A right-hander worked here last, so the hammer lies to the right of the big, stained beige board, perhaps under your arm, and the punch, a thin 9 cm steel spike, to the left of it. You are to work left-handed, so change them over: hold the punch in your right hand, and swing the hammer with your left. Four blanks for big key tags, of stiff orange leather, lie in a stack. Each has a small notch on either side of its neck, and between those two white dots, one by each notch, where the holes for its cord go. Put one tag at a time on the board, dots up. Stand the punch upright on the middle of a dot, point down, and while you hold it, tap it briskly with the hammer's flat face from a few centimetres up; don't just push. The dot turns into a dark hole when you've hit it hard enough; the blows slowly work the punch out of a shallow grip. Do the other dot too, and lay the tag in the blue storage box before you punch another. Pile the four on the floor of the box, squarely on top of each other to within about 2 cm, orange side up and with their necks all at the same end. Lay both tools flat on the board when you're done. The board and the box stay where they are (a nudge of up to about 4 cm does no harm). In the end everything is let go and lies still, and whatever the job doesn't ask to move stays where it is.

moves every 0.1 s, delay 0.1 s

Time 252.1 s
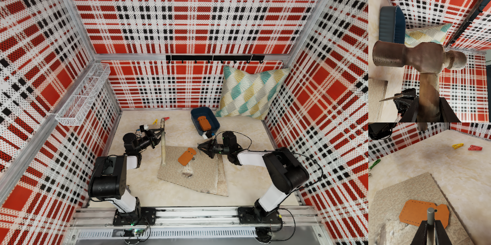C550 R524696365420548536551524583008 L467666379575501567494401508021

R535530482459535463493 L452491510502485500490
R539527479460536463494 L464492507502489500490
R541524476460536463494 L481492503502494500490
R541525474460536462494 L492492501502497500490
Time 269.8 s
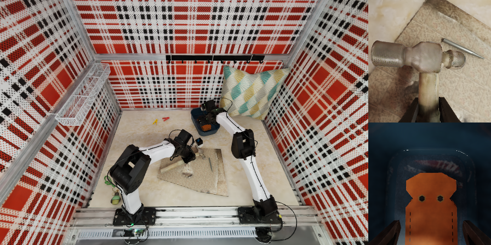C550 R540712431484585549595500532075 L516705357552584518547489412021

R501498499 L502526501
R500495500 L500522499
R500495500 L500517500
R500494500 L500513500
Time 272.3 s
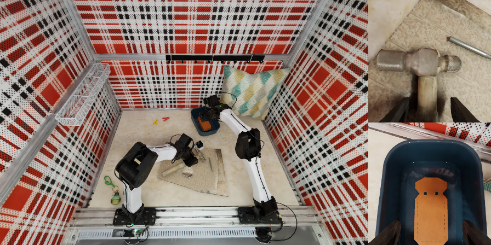C550 R541692428482581556595500532075 L517713357554583518547488412049

R517484450 L497482500
R516486453 L499471502
R514485456501501500500 L496462500
R513483458 L492460496
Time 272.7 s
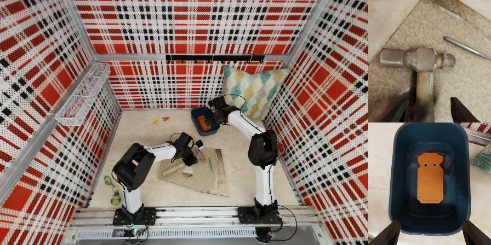C550 R548686410483584552595500532075 L517706357554582518547489412049

R509487467 L483461486
R506492475 L477462480498500503500
R502500488 L473462477498500503500
R500506495 L472462476498500503500
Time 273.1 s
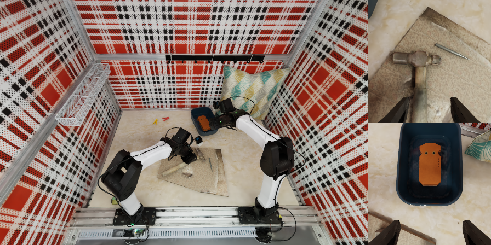C550 R551680400482582554595500532075 L513692352555582519547490412049

R499509498 L476471481498500503500
R499509499 L481480485497500503500
R499509498 L488493491497500502500
R499509499 L492500495497500502500
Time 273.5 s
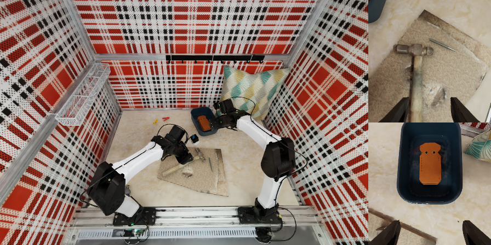C550 R551680400482582554595500532075 L507683347554582519547490412049

R499507499 L496501498
R499504500 L497500499
R499502501
R500502500
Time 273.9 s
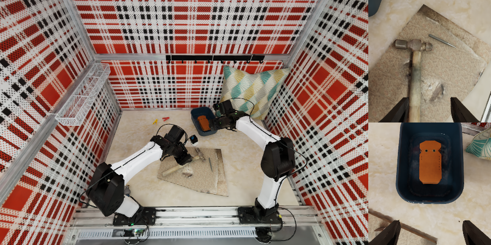C550 R551682400483582554595499531075 L506683346553583518547489413049

R500502500
R500502500
R500502499
R500502499
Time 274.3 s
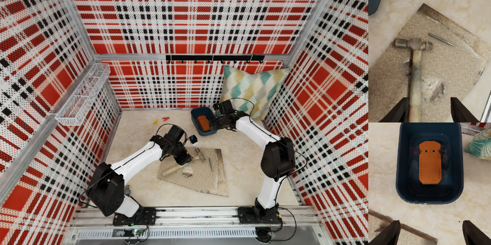C550 R551682400483582554595499531075 L506683346552583517547489413049

R500502500
hold
hold
hold
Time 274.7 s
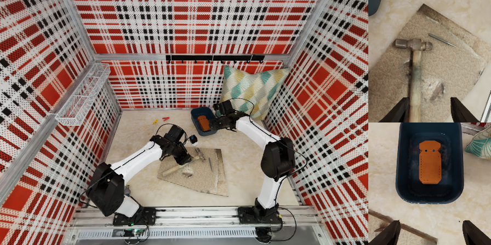C550 R551682400483582554595499531075 L506683346553583518547489413049

hold
hold
hold
hold
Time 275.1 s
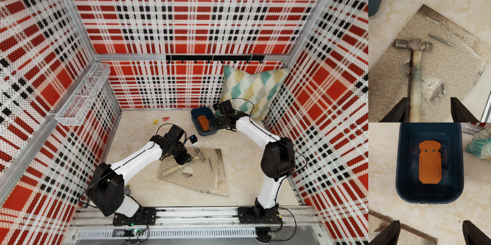C550 R551682400483582554595499531075 L506683346553583518547489413049

hold
hold
hold
hold
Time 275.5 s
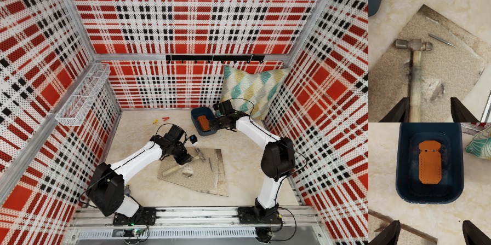C550 R551682400483582554595499531075 L506683346553583518547489413049

done
